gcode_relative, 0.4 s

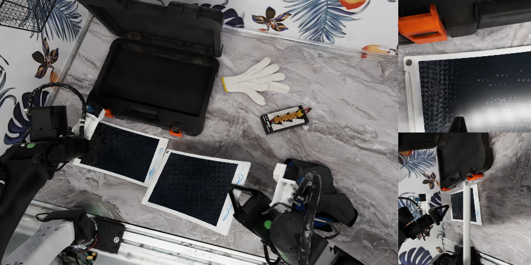R 170 -45 212, 52 67 -53, -14 -54 -83, 5. L 240 341 58, 44 -8 -89, -18 -98 -1, 0. Camera 93 9 752, 32 8 -94, 23 -97 0

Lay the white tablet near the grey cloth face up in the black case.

T1 G91 G1 X86.4 Y38.4 Z-19.4 A3.5 B0.1 C0.4 S0.0
T2 G91 G1 X5.7 Y60.8 Z-5.7 A-1.6 B-1.2 C8.3 S0.0
